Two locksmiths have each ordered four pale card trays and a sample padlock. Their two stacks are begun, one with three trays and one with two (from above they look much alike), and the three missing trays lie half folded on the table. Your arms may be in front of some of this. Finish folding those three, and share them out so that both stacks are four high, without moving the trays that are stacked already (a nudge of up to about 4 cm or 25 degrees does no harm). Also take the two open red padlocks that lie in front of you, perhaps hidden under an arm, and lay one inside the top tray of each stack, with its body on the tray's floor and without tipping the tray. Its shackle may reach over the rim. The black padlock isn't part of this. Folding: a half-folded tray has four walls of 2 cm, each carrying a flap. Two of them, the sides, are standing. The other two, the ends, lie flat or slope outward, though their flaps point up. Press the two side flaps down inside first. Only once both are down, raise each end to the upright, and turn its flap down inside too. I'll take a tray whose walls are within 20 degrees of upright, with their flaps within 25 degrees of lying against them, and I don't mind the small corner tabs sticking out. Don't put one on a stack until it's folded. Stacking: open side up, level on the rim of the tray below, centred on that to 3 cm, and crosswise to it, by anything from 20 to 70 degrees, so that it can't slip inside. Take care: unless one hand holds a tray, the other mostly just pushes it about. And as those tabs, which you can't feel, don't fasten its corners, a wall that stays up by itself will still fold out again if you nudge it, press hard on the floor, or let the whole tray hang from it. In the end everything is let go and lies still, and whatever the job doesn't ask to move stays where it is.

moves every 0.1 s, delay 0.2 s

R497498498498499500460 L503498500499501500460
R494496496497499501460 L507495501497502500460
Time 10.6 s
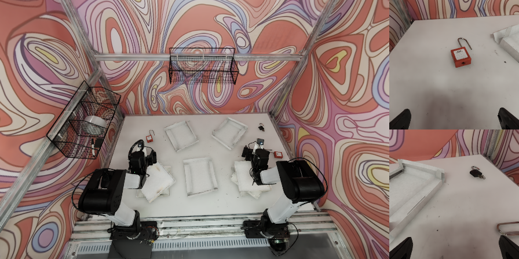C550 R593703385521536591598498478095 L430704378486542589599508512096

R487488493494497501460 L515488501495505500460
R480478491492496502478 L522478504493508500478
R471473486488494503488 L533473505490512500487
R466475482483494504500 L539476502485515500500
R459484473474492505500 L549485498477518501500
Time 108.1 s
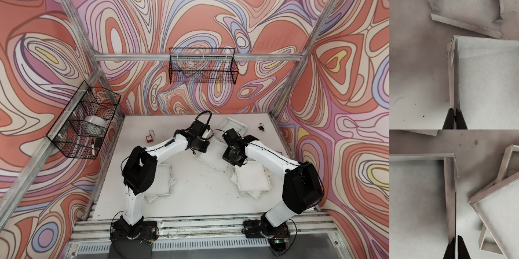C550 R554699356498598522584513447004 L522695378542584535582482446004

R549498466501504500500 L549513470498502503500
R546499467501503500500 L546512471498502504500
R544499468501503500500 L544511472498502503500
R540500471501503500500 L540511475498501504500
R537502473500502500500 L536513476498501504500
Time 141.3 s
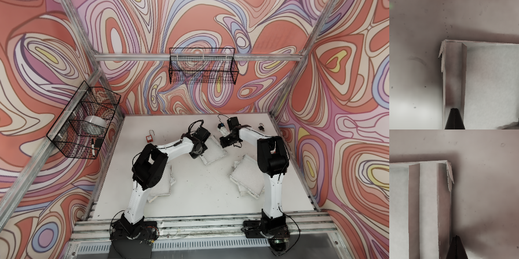C550 R547719399467591527587517547000 L512712383514591540582467546000

R496477504506500501500 L492507489491499512500
R497477504506500501500 L490507488493499509500
R497477503505500501500 L491505490495498506500
R497477504505500502500 L493504492497499504500
R497476504505500502500 L496504494498499503500
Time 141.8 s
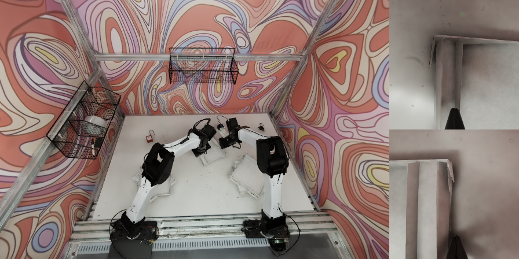C550 R546720398467591527587517546000 L512713382503595532586481548000

R497479503505499501500 L498503496
R497486502503499501500 L498503497
R498496500 L499502498
R500502499
R500503500
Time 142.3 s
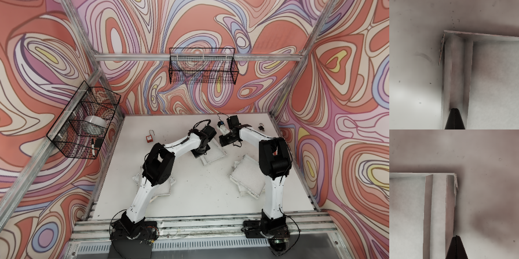C550 R545713399466589532587516547000 L511714381500595531586484549000

R500503500
R500503500
R500503500
R500503500
R500503500
R500503500
R500503500
R500503500
R500503500500500500532 L499500500500500500522
R500503499500501500532 L499500500500501500522
R500503499500502500519 L497500500500502500515
R500503498 L495499501500503500500
R500502498500503500500 L492499501500504500500
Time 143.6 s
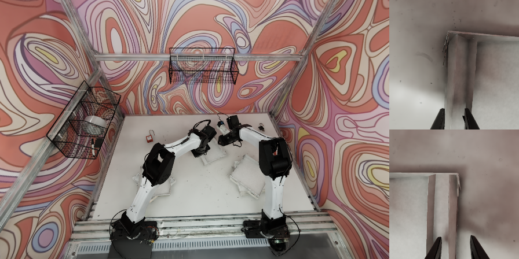C550 R545713399466589532587516548032 L511714381500595531586484549022

R500502497500504500500 L492496502500506499500
R500503497500504500500 L494494503501506498500
R500503497500504499500 L493492503501505498500
R500503498501504499500 L495491504501504497500
R501505499501503499500 L498490504502503496500
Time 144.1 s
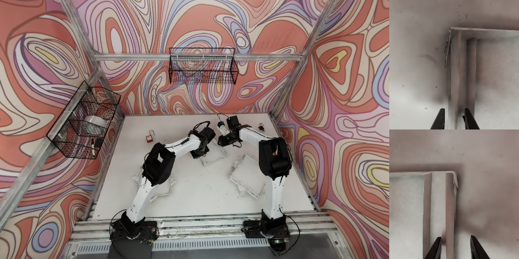C550 R545714399466589531587517545032 L509717380498596529588488546022

R502507499501503499500 L501491504502502495500
R502508500 L502493504502502495500
R502509499 L502493504502501495500
R502510499 L502495503502501495500
R502510499 L501495503502501495500
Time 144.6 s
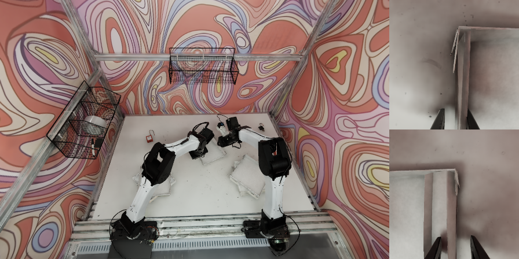C550 R544715399466588532588518544032 L508719380498596529589489544022

R502509499 L501496502501501496500
R502508499 L501496502501501496500
R502508499 L501496502500501496500
R502509498 L500496502500501496500
R502508498 L500496501500501496500
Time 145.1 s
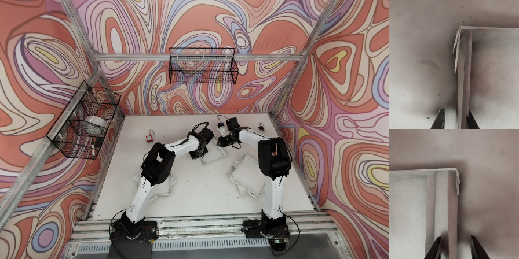C550 R544716399466588533588517544032 L508719381499595530589487544022

R502506498 L500496501500501496500
R501504499 L500495501500501497500
L500495501
L500496501
R499499499 L500496501
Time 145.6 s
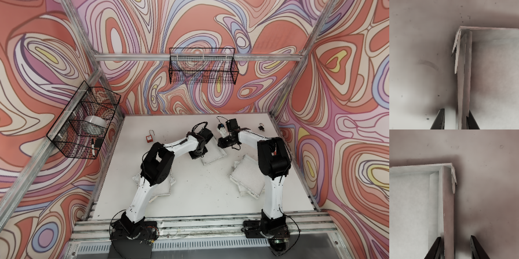C550 R545718399468589533589516542032 L508719381502596530589485543022

R499499499 L500496501
L500496501
L500496501
L500496501
L500496501
L501496500
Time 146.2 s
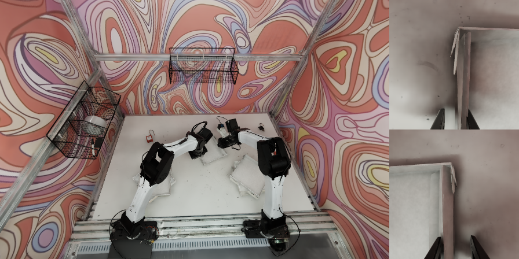C550 R545719398468589533589516542032 L508719381503596529589484543022

L500497500
L500498500
hold
R499498500
R499498500
R500498500
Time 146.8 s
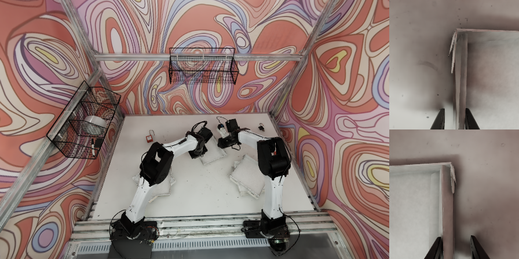C550 R545719398468589533589516542032 L508718381503595530589484543022

R499498500501499500494 L500500500500500500494
R500498500501499500494 L500500500500500500494
R500498500500500500488 L500500500500500500489
R500498501501500500488 L500500500500500500491
R501498502501500500488 L500500500500500500493
R502498502501500500491 L500500500500500501495
R502498502501500500492
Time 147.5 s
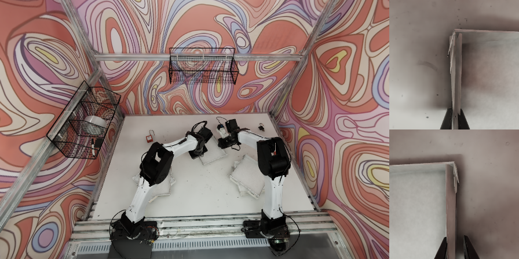C550 R544719398468589532589517543015 L508718381503595530589484543006

R502498502501500500495
R502498502
R501498502 L501500500500500500504
R501498501
R500498501
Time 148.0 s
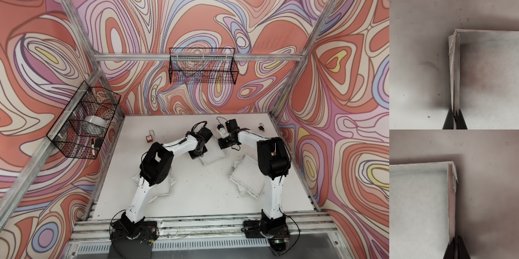C550 R544719398467589532589517543004 L508718381503595530589484543004

R500498501501500500504
R500498501
R500498501
R500498501
R500498501
R500498501
R500498501
R500498501
R500498501
R501498501
R500498501
R500498501
R500498501
R500496501 L500499500
R500495500 L500497500
R499490500 L500491500
R499485500 L499486499
R497476498 L497478497
R495469497 L495471495
R488462494500499499500 L489462491500499500500
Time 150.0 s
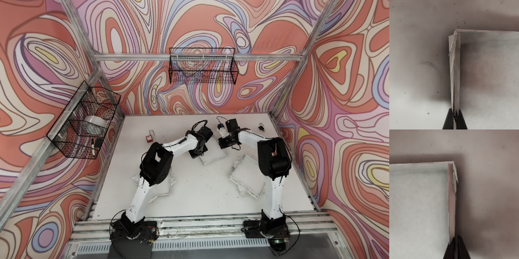C550 R545717398468589533589516543004 L508716381502595530589485543004

R482459490 L484455487500498500500
R472461484500498499500 L475456480499497501500
R466465480499497499500 L469461475498497502500
R458472474499496498500 L462473468497496502500
R452478470498496498500 L457484463497495503500
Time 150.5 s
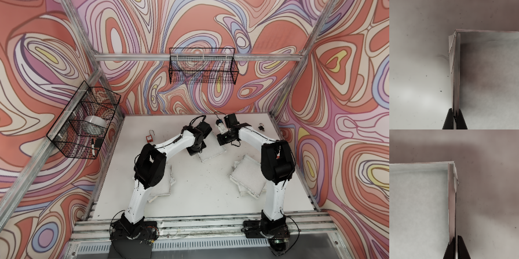C550 R539703395469588535588513546004 L503701377501595531588484544004

R448485466499496498500 L453493459496495503500
R446488466499496498500 L452496459497495503500
R446492466500497498500 L451498460498495503500
R446494467500497498500 L451501461498496502500
R446495467501497498500 L452503462499496502500
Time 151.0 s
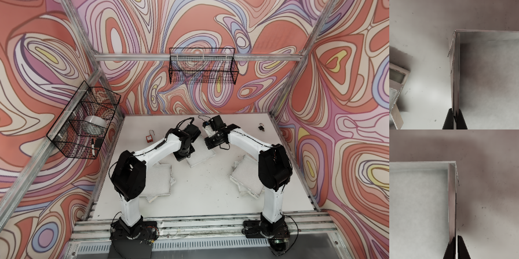C550 R518698382469589533584510553004 L484695362495596527585490552004

R446495469501497498500 L452504463499496502500
R447499470500497499500 L454506464499496501500
R447504471499497499500 L454507465499495501500
R449512472498497498500 L456508466499496500500
R452518472497497497500 L458509466498496500500
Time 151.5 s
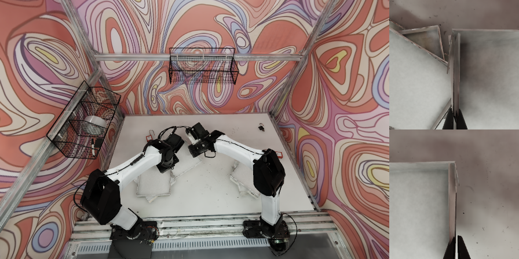C550 R497693369466588534580507560004 L464694346491596527581492558004

R454518473496498497500 L461509467498497500500
R457518473496498497500 L463509467498497500500
R462518474496499496500 L467510470497498500500
R466520475495500496500 L471510472497499499500
R471521478495500496500 L476511475497499499500
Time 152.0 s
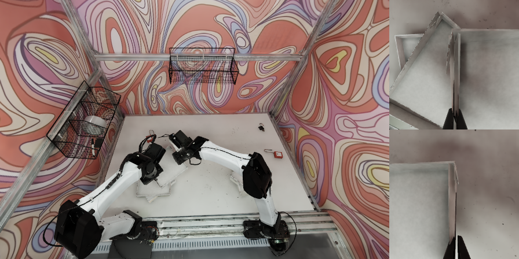C550 R478693359463587533575507566004 L447695334488595528576491564004

R474523480495500496500 L479512477497500499500
R480524483495501495500 L484513481496500499500
R484525486496502495500 L487514485496501499500
R490526489496502495500 L492515489496502499500
R493527491496502495500 L495515491497502499500
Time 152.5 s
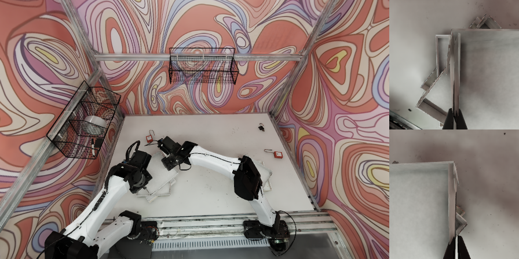C550 R467694353462587531572507569004 L438696327487595527573491567004

R495526494497502496500 L498515493498502499500
R496526496497502496500 L499515495
R497526497497502496500 L500514497
R498528499498502496500 L500514499
R498529499498502496500 L501513499
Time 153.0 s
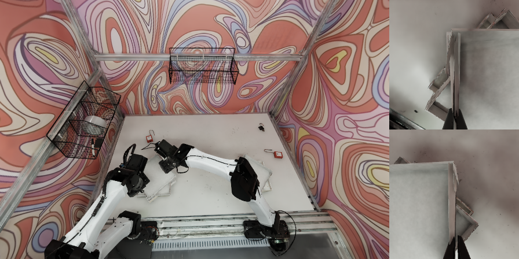C550 R466695350462588530572508569004 L436699324488596526573491567004

R498529499498502496500 L501513499
R499528499498502496500 L501511498
R499528499498502496500 L501511498
R499527498497502496500 L501510498
R498526498498502496500 L501509498
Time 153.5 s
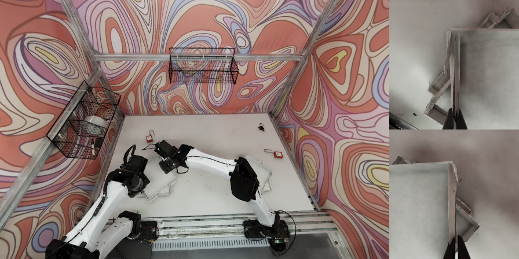C550 R465697350462588530572508568004 L436700325488596527574491567004

R499525498498502496500 L501509498
R498525499497502496500 L501508498
R499523499498502496500 L502507498
R500515500498502497500 L502504500
R499502500 L502502501
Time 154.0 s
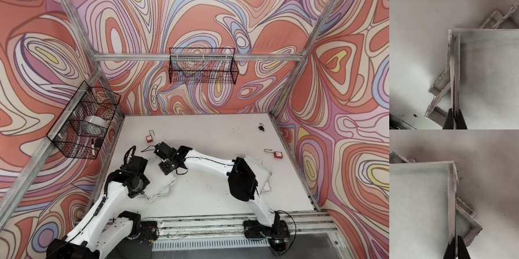C550 R465701350465589529573507568004 L436702324488596525573491567004

R499494500
R499494500
R499495500
R498495500
R498495500
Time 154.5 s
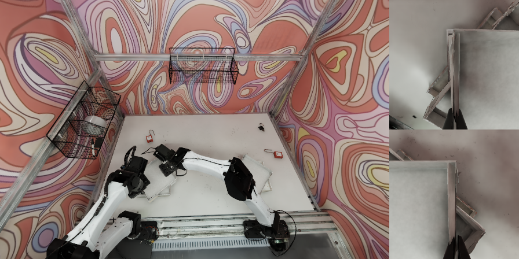C550 R466704350467590528574506567004 L436702324488596526574491566004

R498496500
R498498500
R498498500
R498498500
R498499500500500502521 L500500499499499500521
R498498500500500502521 L500500499499499500521
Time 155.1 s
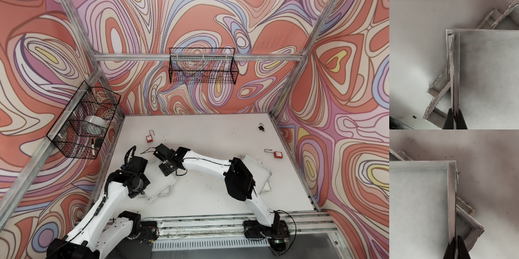C550 R466704350468590528574506567004 L436702324488596526574491566004

R499499500501499501513 L500500499500499500514
hold
R503501499 L498500500
R503502498 L498500499
R504502498
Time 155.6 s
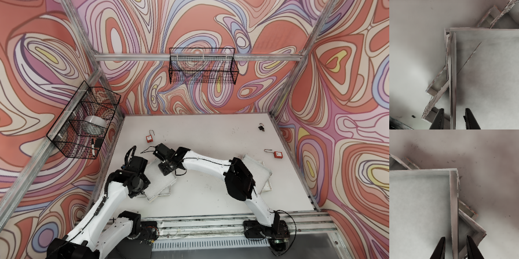C550 R464703351465589529575508566023 L436702324489596526575491566024

R503502498
R503500499
R501497500
R501497500
R501497500
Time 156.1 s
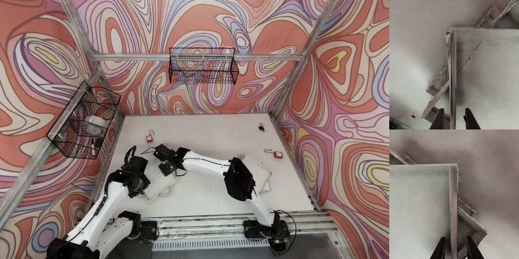C550 R465704350466590529574507567023 L436702324489596526575491566024

R501497500
R501497500
R501497500
R501497500
R501497500
R501497500
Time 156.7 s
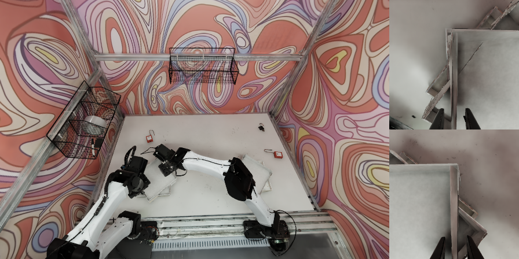C550 R465704350466590529574507567023 L436702324489596526574491566024

R501497500
R501495500 L500498500
R501494501 L500496500
R501489501 L500491501
R501484501 L500485502
R505476503500499500500 L501477506
R509469505 L501470510
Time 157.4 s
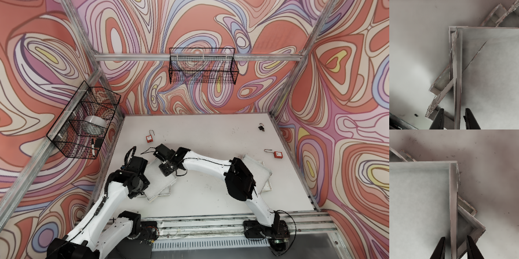C550 R466703349467590528574506567023 L436702323488596524574493567024

R524468507500497499500 L500469520502502500500
R536470509499496497500 L499471527501503501500
R555479513497494495500 L496476542500505502500
R569490514495492492500 L496479553501507502500
R580502513493490490500 L495484569503509502500
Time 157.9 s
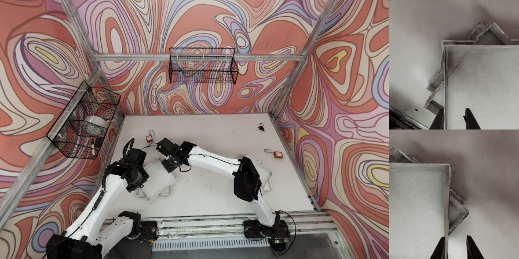C550 R475690351467590529572504569023 L435692330487596524575493566024

R583505513493487490500 L495487581505511502500
R585506511493485490500 L495489590507513501500
R585505510493484490500 L495490595508513501500
R584505508493483490500 L496493596508514501500
R584506507492483490500 L497495596508514501500
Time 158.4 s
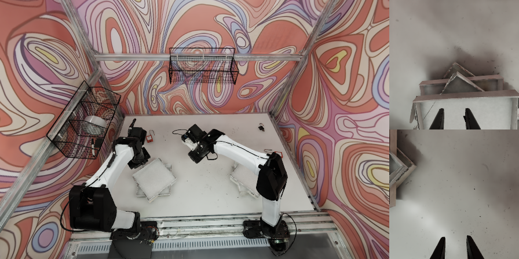C550 R507689358476595522567500574023 L432691355485596521579499561024

R584508505491482490500 L497499592508513501500
R585510505491482490500 L496502588507512500500
R585511503490482490500 L496506578506511500500
R584511503490481490500 L496510571506511500500
R584512503489481490500 L497514557505510500500
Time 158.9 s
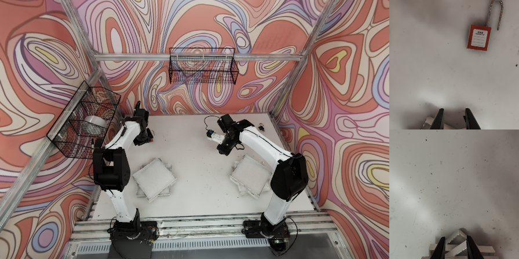C550 R547688367488598515556495583023 L430695392484595527587500549024

R584511504490481491500 L498516549504508499500
R585512507490481490500 L499514539505507499500
R585515509489481490500 L499512532505505498500
R584521509487482490500 L500507524505504498500
R584523508486482490500 L500502523506504498500
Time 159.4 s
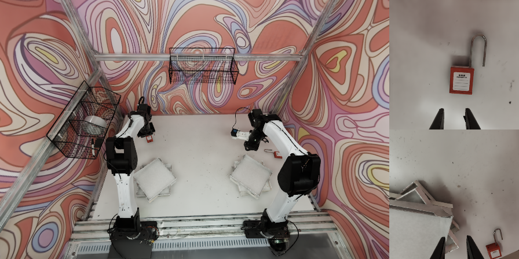C550 R583687371498599510543492590023 L428704407484595528590502543024

R579524506487483491500 L500498520506503498500
R573526505487484492500 L501495517506503498500
R563530503488485494500 L501494516506502498500
R556534503488487495500 L500494515505502497500
R547537501489489496500 L500495514505502497500
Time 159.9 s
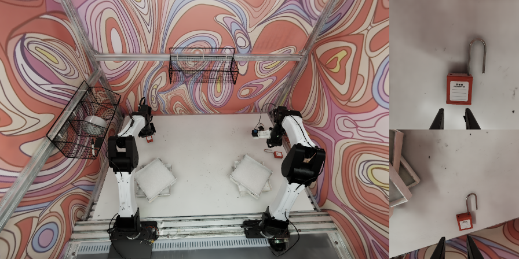C550 R615691377511599505528492596023 L428706409484595529591502541024

R541539502490491497500 L501495514505502497500
R533537502492492498500 L501497511504501498500
R528534503493494499500 L501498508503501499500
R521529502494495500500 L501499505
R515526501494497500500 L501499502
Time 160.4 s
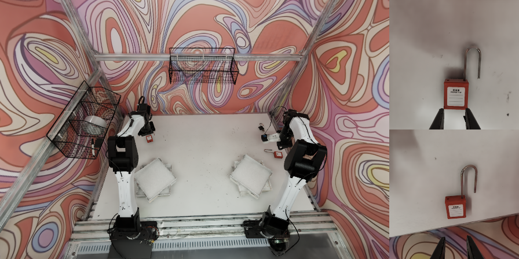C550 R630699378516599500518497598023 L428705412487594532591499541024

R509522499494498501500
R506521498494499502500
R505520497494500502500
R504520496493500502500
R504520495493501503500
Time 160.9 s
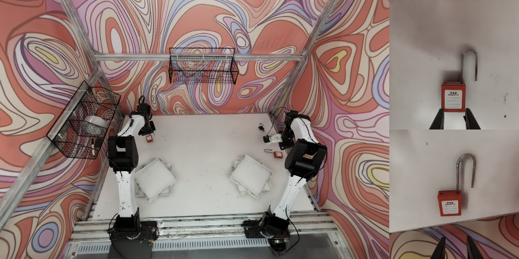C550 R633700380518598501515496599023 L429705413487593533592498540024

R503520495493501503500
R502519494494501503500
R500512494495500502500
R498504495497500501500
R498501497
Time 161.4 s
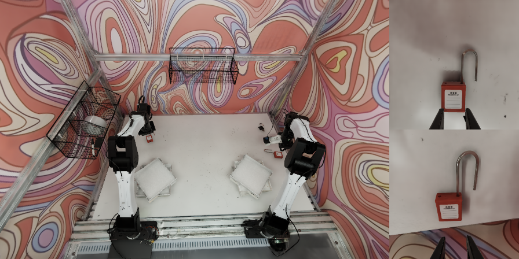C550 R635705380517599497516500599023 L429705413487593533592498540024

R499500498
hold
hold
hold
hold
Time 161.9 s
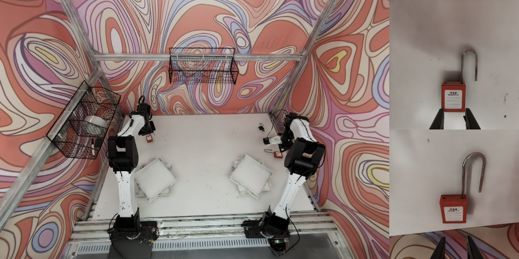C550 R634705379516599496516502599023 L429705413487593533592498540024

R500502501500500500537 L500502499499500500537
R500505500500500500537 L500504499499500500537
R501510500500500500519 L500510499499499500519
R502515499 L500515498
R502522498 L500522498
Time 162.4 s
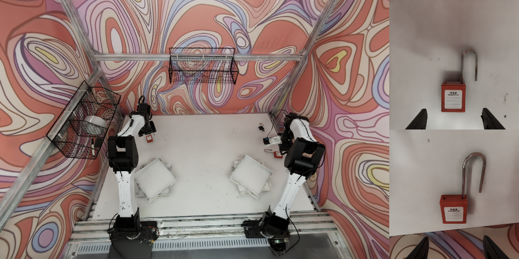C550 R634705379516599496516502599060 L429705413487593533592498540060

R502526498 L500528496499498500500
R503525499 L500528497
R503524501 L500526499
R503521501 L500523500
R503519502 L500521501
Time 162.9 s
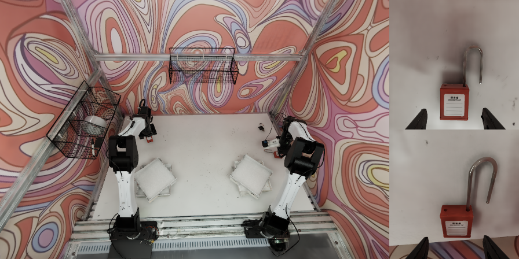C550 R634713378515599495516503599060 L429711412487594533591498541060

R502517501 L500519499
R502515500 L500518499
R501512499 L500515498
R501510499 L500514497
R501508499 L500512496
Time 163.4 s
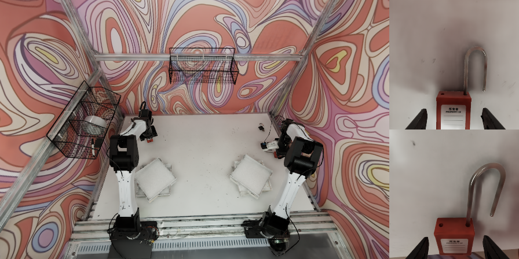C550 R635717378516599496516502599060 L429715413487593534591498541060

R501508498 L500511496
R501507497 L500510496
R501507497 L501510495
R501505498 L500509495
R501503499 L500506497
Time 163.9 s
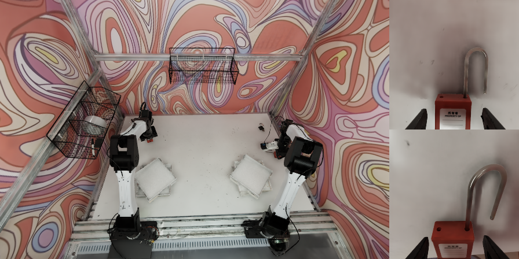C550 R635718378516599496516502599060 L429717413487593534591497541060

L499502499
hold
hold
hold
hold
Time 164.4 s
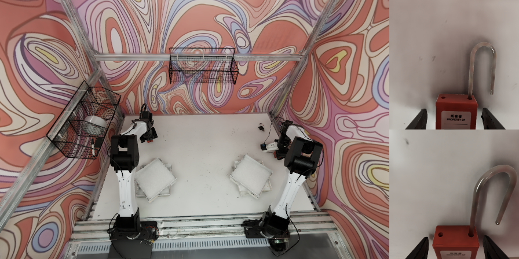C550 R635719378516599496516502599060 L428719412486593533591498542060

R500499500500499500494 L500499500500500500494
R500499500500500500494 L501499500500500500494
R500499500500500500488 L500499500500500500488
R500499500500500500488 L500499500500500500488
R500499500500500500488 L500499500500500500488
R500499500500500500488 L501499500500500500488
R500499500500500500488 L500499500500500500488
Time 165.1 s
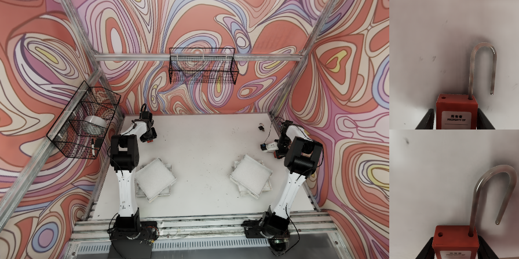C550 R635719378516599496515502599041 L428719412486593533591499542042

R500499500500500500488 L500499500500500500488
R500499500500500500494 L500499500500500500494
R500499500500500500494 L500499500500500500494
R500499500500500500494 L500499500500500500494
R500499500500500500504 L500499500500500500504
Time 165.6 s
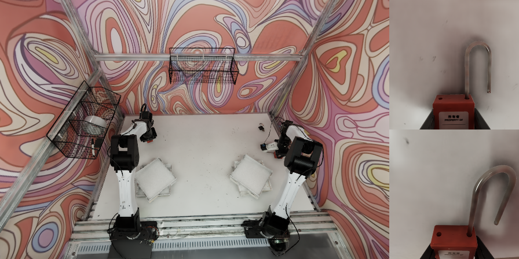C550 R635719378516599496515502599038 L428719412486593533591499542038

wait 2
R500497500 L500497500
R500495500 L500495500
R500489500 L500489500
R499483500 L500483500
R499471501 L501471499
R499461501 L501459499
R496449499 L502447496502501500500
R492441495502499499500 L503437491503502500500
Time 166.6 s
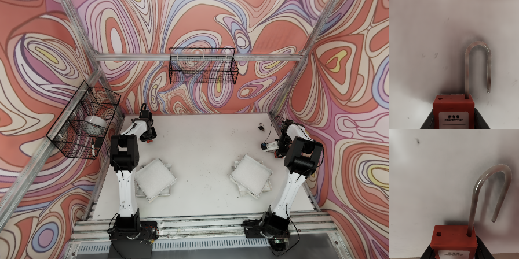C550 R635716378515599494515504599038 L428716411486594530591500542038

R482435488502498499500 L507430480504504500500
R474431481503497499500 L511428472504506500500
R460438473503495499500 L517437457503510500500
R450448467503494499500 L520453443501512500500
R440465457501493500500 L523470430499514500500
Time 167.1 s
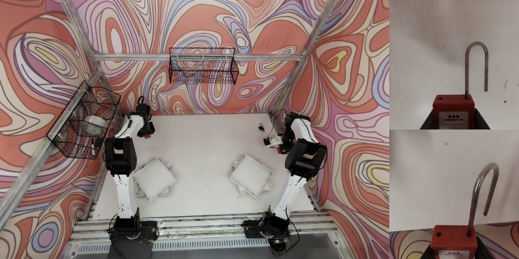C550 R631699375516599495513503599038 L430698406487594533591499540038

R436476454500493500500 L526478427500516499500
R435486454501493500500 L528483427502517498500
R436491456503494499500 L530485428503518498500
R443496460504496499500 L530487431504518498500
R450499467505497499500 L530490432504518497500
